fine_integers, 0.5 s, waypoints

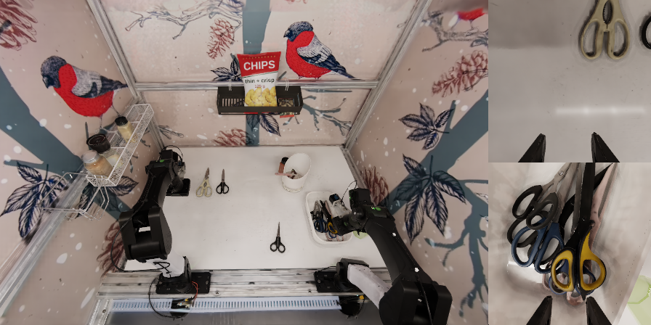R 190 -322 89, 28 1 -96, 30 -95 8, 28. L 319 342 138, 20 0 -98, -1 -100 0, 38. Camera -148 70 883, 65 0 -76, -1 -100 0
18990,-32234,8942,30366,4863,4372,2805,31868,34163,13761,31231,-101,3118,3754

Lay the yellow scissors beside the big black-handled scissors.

20458,-33539,4599,30348,5915,4482,2772,31878,34189,13761,31249,-99,3131,3786
